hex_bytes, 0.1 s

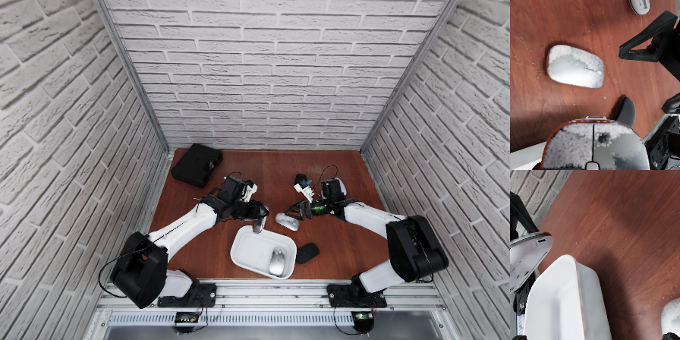R 158 748 393, -91 41 7, 37 72 59, 79. L 37 724 367, 72 67 18, 69 -68 -25, 56. Camera 882, 2 78 63, 100 -2 0

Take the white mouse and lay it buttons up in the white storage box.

7C28368057857D07542347A37D67F28D77E583A90A
